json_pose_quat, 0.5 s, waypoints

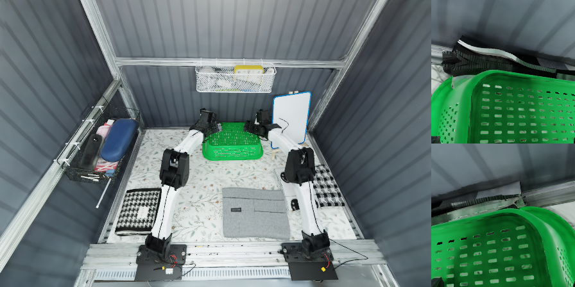R 649 -152 99, 73 13 -67, -10 -95 -29, 89. L 632 96 127, 76 -22 -61, 2 -93 36, 90. Camera -131 90 864, 65 -1 -76, -1 -100 1
{"right": {"position": [0.649, -0.152, 0.099], "rotation": [0.118, -0.908, 0.103, -0.389], "gripper": 0.089}, "left": {"position": [0.632, 0.096, 0.127], "rotation": [0.164, 0.892, 0.087, 0.411], "gripper": 0.090}}

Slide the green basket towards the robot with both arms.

{"right": {"position": [0.645, -0.152, 0.103], "rotation": [0.120, -0.907, 0.102, -0.390], "gripper": 0.090}, "left": {"position": [0.632, 0.088, 0.103], "rotation": [0.156, 0.901, 0.085, 0.395]}}
